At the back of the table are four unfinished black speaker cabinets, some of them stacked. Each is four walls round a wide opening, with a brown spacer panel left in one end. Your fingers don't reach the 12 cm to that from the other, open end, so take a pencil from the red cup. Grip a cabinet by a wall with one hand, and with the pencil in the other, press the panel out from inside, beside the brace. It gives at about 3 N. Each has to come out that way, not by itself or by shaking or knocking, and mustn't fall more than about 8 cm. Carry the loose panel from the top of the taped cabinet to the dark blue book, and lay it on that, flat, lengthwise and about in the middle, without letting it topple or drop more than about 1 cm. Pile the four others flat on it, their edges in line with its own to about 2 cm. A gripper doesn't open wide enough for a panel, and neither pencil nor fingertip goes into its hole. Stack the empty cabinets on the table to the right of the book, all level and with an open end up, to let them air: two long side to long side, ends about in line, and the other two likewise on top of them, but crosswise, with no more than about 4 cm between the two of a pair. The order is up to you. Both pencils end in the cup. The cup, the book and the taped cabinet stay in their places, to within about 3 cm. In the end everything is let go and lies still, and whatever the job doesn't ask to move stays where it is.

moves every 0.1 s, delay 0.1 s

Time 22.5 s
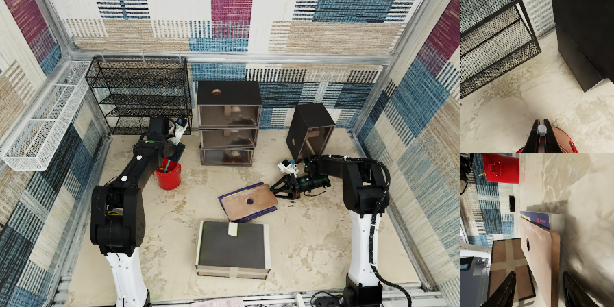C550 R549716382407534490533593515050 L456691414512570570588525460004

R538490508512503485510
R536481509517504485510
R535473511522506484506 L500498500
R534472515524506484500 L500494500
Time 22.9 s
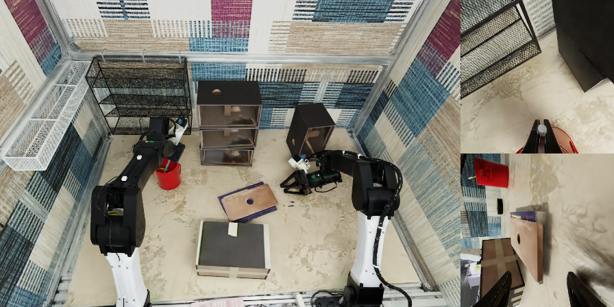C550 R560710386412548502547584528059 L456691414512570570588525460004

R535477517524507484500 L501484500501501499497
R536481519524508485500 L501474500
R536484517523509485500 L502461501502502498497
R536484518524510485500 L503452500502502497497
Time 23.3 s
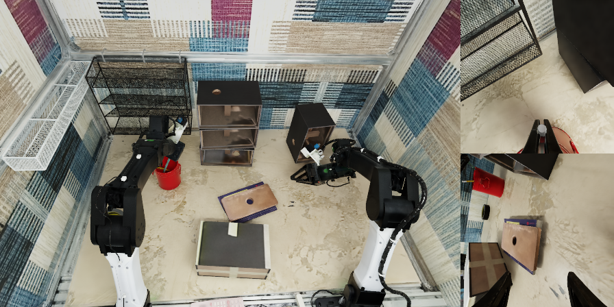C550 R568703389419556517558572539059 L456686415512569571588525460004

R535484520525512486500 L504450497501503496497
R534485522525513487500 L505451494500503496497
R534487523525515488500 L505453492499504496497
R534487525526516489500 L505456492498504496497
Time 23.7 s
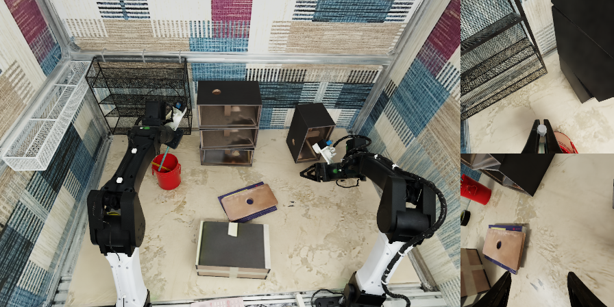C550 R577699392428559537569554548059 L457670417515565575588526460004

R534487525526517490500 L504459492497504495497
R535484527528518490500 L503464491496503495497
R534481528527518490500 L506470482496504494497
R533479527527517491500 L509472473497505493497
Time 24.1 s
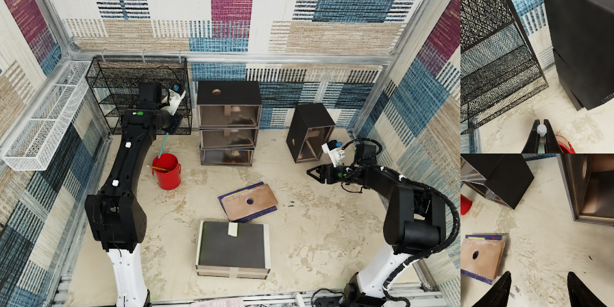C550 R584700395439556557579538547059 L459654417519561577588525458004

R528478525524515492500 L509478472498505493497
R527478523522514493500 L511468466502506491497
R526478521522513494500 L514456459505507490497
R527479520522514494500 L516450455508508488497
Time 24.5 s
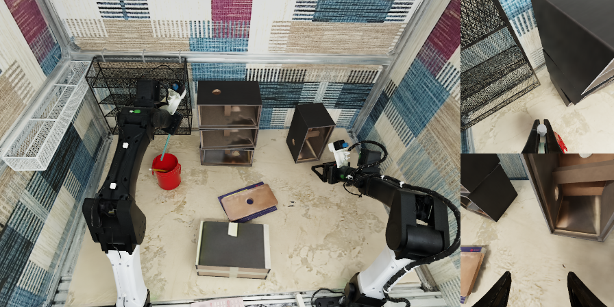C550 R590698400449548571586525544059 L462652411526563573587518454004

R522480516518512496500 L513456466508506491497
R521480518519512496500 L514460467508507490497
R521481521520513496500 L515462468508507490497
R523485522521514497500 L517462463508508489497
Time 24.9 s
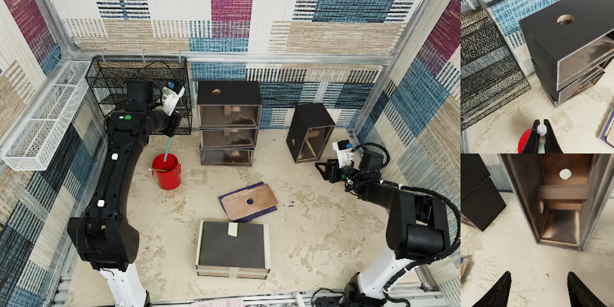C550 R594696404458539582591514540059 L466642401536556575586513450004

R523491524521515497500 L518455459510509488497
R522496526521515498500 L519449457512509487497
R521496526521515499500 L519451457512509487497
R520493527522515499500 L520454458511509487497
